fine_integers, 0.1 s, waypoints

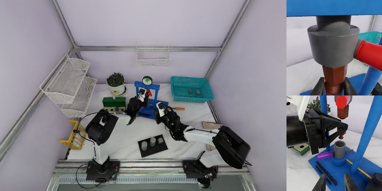R 327 -36 158, 81 52 -26, 54 -84 0, 29. L 450 26 179, 85 -52 -8, -52 -86 0, 28. Camera -117 57 869, 63 -1 -77, -1 -100 0
32680,-3631,15798,-21675,-6387,-16563,2932,44961,2584,17945,19990,-5596,18448,2771

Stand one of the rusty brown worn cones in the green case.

32639,-3661,15834,-21631,-6423,-16564,2834,45042,2758,17566,20022,-5695,18366,1728
